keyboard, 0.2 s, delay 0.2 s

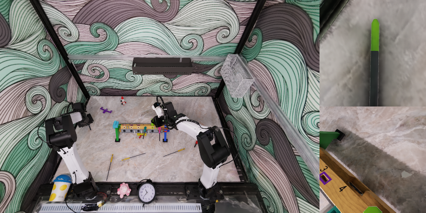R -37 755 521, -65 66 38, 72 37 59, 13. L -544 878 592, -27 87 40, 83 0 56, 33. Camera 896, 1 76 65, 100 -1 0

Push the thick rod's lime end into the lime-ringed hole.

R> x13 L> x1
